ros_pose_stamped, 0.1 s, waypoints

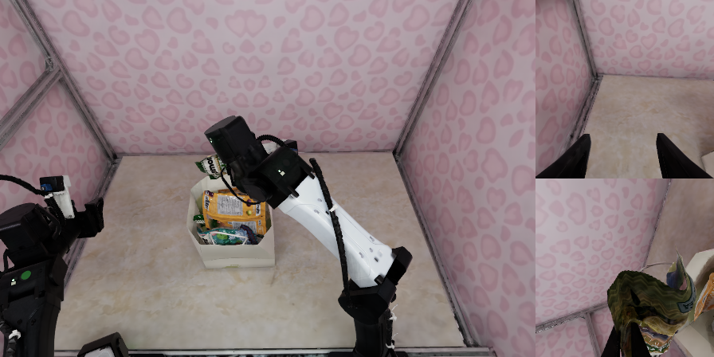R 371 4 403, 85 19 -49, -47 -14 -87, 10. L 299 373 302, 93 8 -35, 9 -100 0, 64. Camera -116 -66 880, 64 1 -77, -1 -100 -1
right_pose: {position: {x: 0.3711, y: 0.0040, z: 0.4029}, orientation: {x: -0.684, y: 0.526, z: -0.322, w: 0.390}}
right_gripper: {position: 0.0097}
left_pose: {position: {x: 0.2986, y: 0.3726, z: 0.3018}, orientation: {x: -0.822, y: -0.036, z: -0.568, w: 0.026}}
left_gripper: {position: 0.0644}

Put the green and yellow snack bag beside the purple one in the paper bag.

right_pose: {position: {x: 0.3759, y: 0.0104, z: 0.3592}, orientation: {x: -0.694, y: 0.542, z: -0.324, w: 0.345}}
right_gripper: {position: 0.0087}
left_pose: {position: {x: 0.2986, y: 0.3726, z: 0.3018}, orientation: {x: -0.822, y: -0.036, z: -0.568, w: 0.023}}
left_gripper: {position: 0.0639}
